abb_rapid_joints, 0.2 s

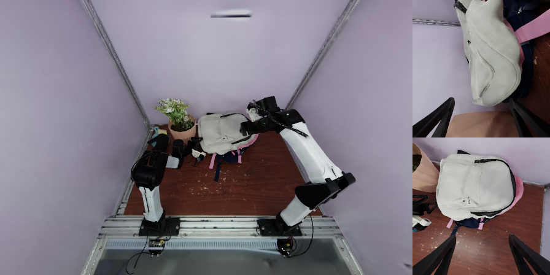R joints 21 101 117 -69 4 5, 413 -166 307, 58 14 -80, 24 -97 0, 86. L joints -12 116 51 50 35 99, 465 110 110, 65 -73 -21, -14 16 -98, 86. Camera -51 61 790, 64 1 -77, 0 -100 -1
T_ROB_R: MoveAbsJ [20.7,100.8,116.6,-68.8,3.9,4.7], vmax, fine, tool0;
T_ROB_R: g_MoveTo 85.8;
T_ROB_L: MoveAbsJ [-12.0,115.5,51.0,49.9,35.5,99.3], vmax, fine, tool0;
T_ROB_L: g_MoveTo 86.2;

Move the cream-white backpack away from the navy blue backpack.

T_ROB_R: g_MoveTo 86.2;
T_ROB_L: MoveAbsJ [-13.1,119.2,53.6,50.2,33.0,98.6], vmax, fine, tool0;
